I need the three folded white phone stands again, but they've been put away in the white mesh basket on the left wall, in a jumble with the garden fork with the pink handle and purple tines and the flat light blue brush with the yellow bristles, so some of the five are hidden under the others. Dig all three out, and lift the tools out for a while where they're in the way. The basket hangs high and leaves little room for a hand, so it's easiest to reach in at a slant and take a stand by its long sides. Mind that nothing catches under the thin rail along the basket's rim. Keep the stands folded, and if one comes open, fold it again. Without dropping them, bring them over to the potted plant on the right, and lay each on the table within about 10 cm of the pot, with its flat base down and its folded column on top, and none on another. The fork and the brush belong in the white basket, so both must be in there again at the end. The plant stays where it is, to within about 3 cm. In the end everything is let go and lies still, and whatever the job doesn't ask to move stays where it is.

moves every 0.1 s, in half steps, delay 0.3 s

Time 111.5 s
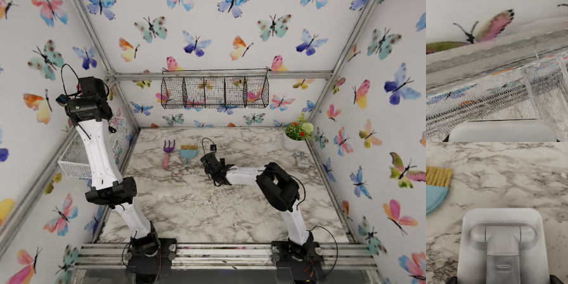C550 R498704390488559580599502513063 L384616370433564538535483592063

R504514498
R533514500498506496490 L525506506497506499490
R560512501498512496490 L553510510496510500490
R585508502498516496490 L576516511494514501490
R594488507499520498490 L582514506494514501490
R589460511506520504490 L577504495496512502490
R582442515511520508490 L571498491500510504490
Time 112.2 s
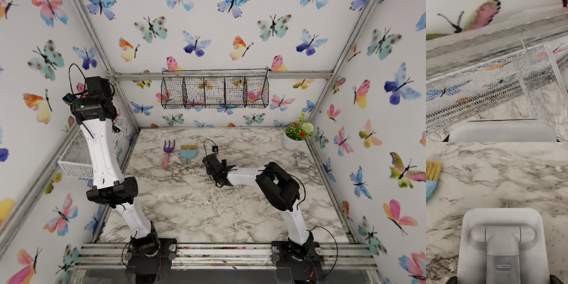C550 R503708390492561579599500511063 L389618373436565540540485590063

R582446510511520508490 L571508487497510504490
R582456510510520507490 L572514488495508504490
R583464507506520504490 L570512494497508504490
R583466507506520504490 L566514495497510504490
R582464506506520504490 L564524494493510503490
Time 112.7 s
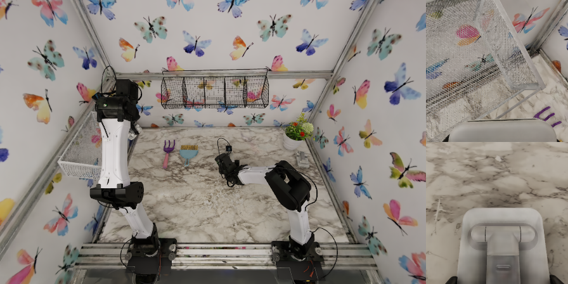C550 R521709391502562578600498499063 L408622377442567546553488584063

R582464506508520503490 L562528495490510502490
R580464507508518503490 L558530497490512502490
R578466506508518503490 L555540499488512503490
R578468506508518503490 L552556502486510504490
R575468505508516503490 L554554506490510502490
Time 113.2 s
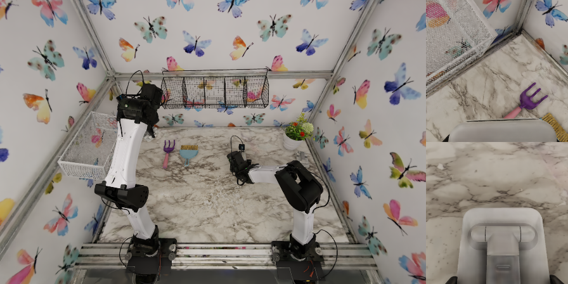C550 R539708392512563577599498487063 L426626380448568552564491576063

R573468505507516501490 L553550508496510500490
R573468505505514502490 L548548508499510498490
R571470504505512502490 L548550508499512498490
R570472503504512500490 L548546508501514497490
R564474501504510500490 L551544509503514496490
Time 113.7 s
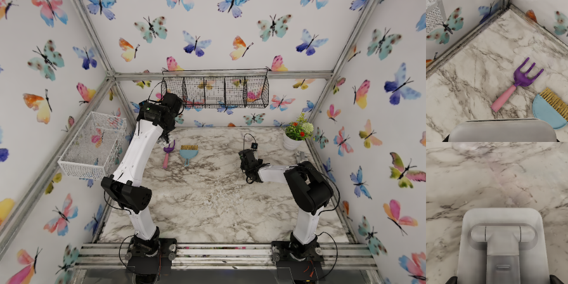C550 R555707394521562576597498474063 L439640383452573550572500569063

R561476502505510502490 L553546510502516495490
R558476501505508502490 L553548510502518495490
R559476503505508502490 L553550510502518495490
R557474504505508502490 L553550510500520496490
R554474503505508502490 L554550512500520496490
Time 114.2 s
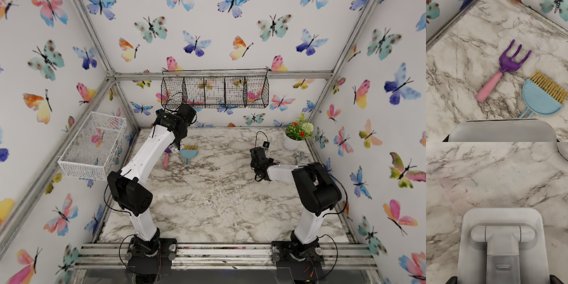C550 R568706394529561573594498465063 L449651386457574552578501563063

R554474503504508503490 L555552514500520496490
R552476502503506501490 L555558514498520496490
R552476502503506501490 L556564516496522497490
R549478501503506501490 L557570518495522498490
R547480502504506500490 L559578519493522499490
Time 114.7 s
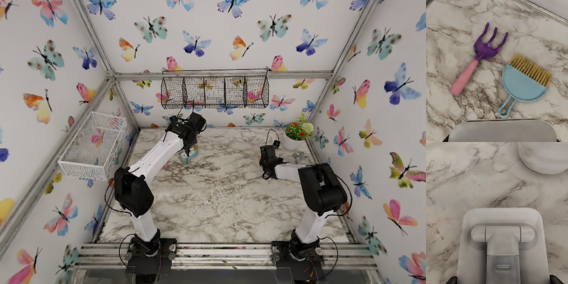C550 R583705395536561570590498456063 L461664388466574557585499552063

R546480505505506502490 L559580519491522500490
R542486509505504502490 L559578517491522500490
R538494511505502502490 L558576515491522500490
R531504514504502500490 L558576515491522500490
R526516517 L557578513491522500490
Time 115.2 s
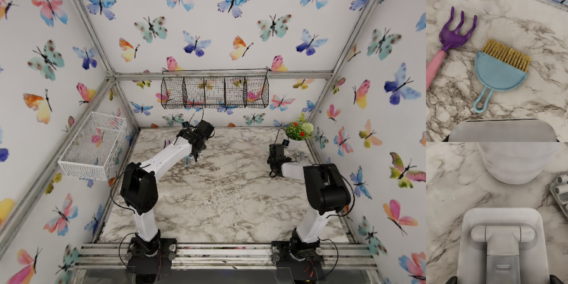C550 R594705396541561567586498449063 L472676392474576559591499541063

R517530518 L557580513491522500490
R511536519 L556582511491522500490
R508530521 L557582513491522500490
R504524522 L556580511491522500490
R503518521 L556580511491522500490
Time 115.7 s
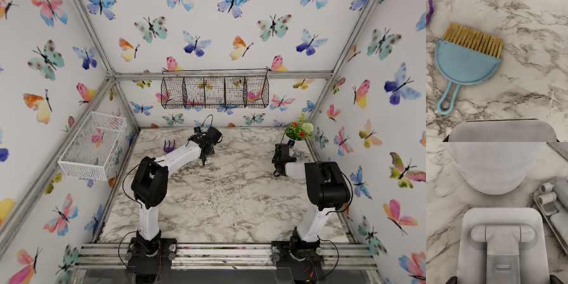C550 R600709398544561566585497447063 L483690396482578560596500529063

R500514518 L553576510491522500490
R499506516 L539554508493518499490
R498502514 L528548507496512500490
R499502512 L518542505497508499490
R498504510 L513546505497506499490
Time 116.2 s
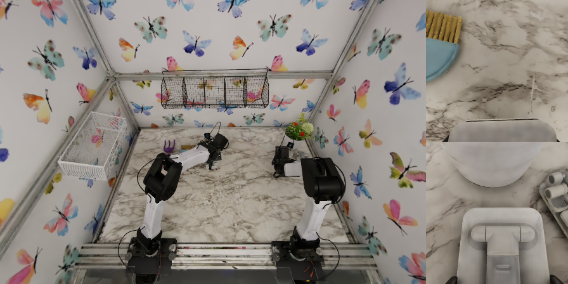C550 R601714399543561566585497447063 L492703398488581558598501518063

R497506508 L508548498496506500490
R497504508 L504548494496504500490
R497504508 L500546491495504503490
R497502508 L500542491495504503490
R496502506 L498540492495504503490
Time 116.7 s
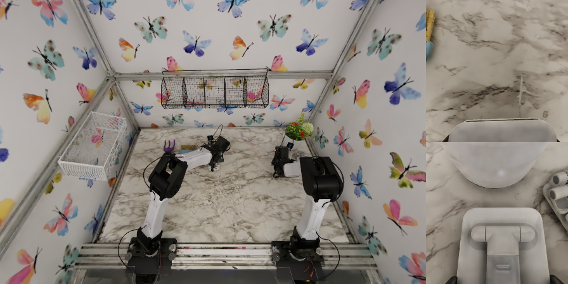C550 R602716400543560567585498447063 L496710400492580559599499515063

R498502505 L498540490495504503490
R499502507 L498540490495502503490
R498502505 L498538490493502503490
R498502505 L495532489493502503490
R496502506 L495528489493502503490
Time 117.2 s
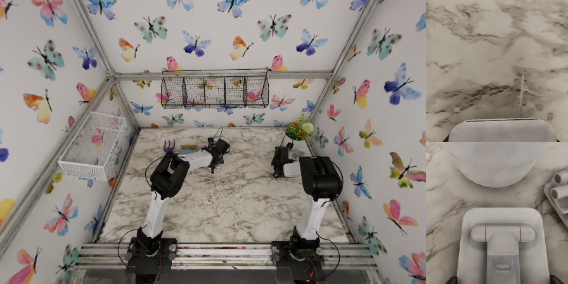C550 R602716401543560567585498447063 L496713400492580559599499514063

R496502506 L495522489495502503490
R497500504 L495522489495502503490
R498498505 L494524487493502503490
R499498503 L494522487493502503490
R499498503 L495518489493502503490
